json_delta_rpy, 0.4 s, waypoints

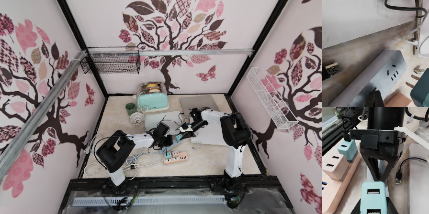R 269 -57 94, -38 79 -49, 90 43 0, 26. L 254 0 41, 20 -57 -79, -10 -82 57, 0. Camera -125 70 883, 64 0 -77, -1 -100 -1

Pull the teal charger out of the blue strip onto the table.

{"right": {"position": {"x": -30.9, "y": -69.0, "z": -4.8}, "rotation": {"roll": -24.5, "pitch": -4.2, "yaw": 0.0}, "grip": 0.00}, "left": {"position": {"x": -10.8, "y": 11.0, "z": 16.2}, "rotation": {"roll": 3.3, "pitch": 2.3, "yaw": -1.3}}}
